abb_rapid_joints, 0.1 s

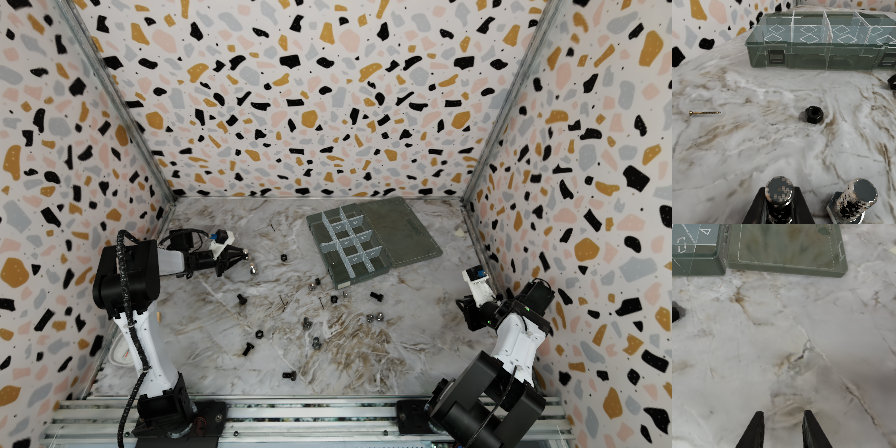R joints -45 66 38 -38 -40 -56, 246 -397 123, 68 24 -69, 33 -94 0, 25. L joints 11 125 65 7 67 51, 451 236 52, 41 -86 -31, -90 -43 -1, 14. Camera -131 -47 883, 65 -2 -76, -1 -100 1
T_ROB_R: MoveAbsJ [-45.1,65.8,38.1,-38.1,-40.3,-55.8], vmax, fine, tool0;
T_ROB_R: g_MoveTo 24.7;
T_ROB_L: MoveAbsJ [11.3,124.6,64.8,6.7,66.9,51.3], vmax, fine, tool0;
T_ROB_L: g_MoveTo 14.5;

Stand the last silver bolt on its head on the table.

T_ROB_L: MoveAbsJ [11.6,127.9,65.9,14.1,68.6,46.9], vmax, fine, tool0;
T_ROB_L: g_MoveTo 0.0;
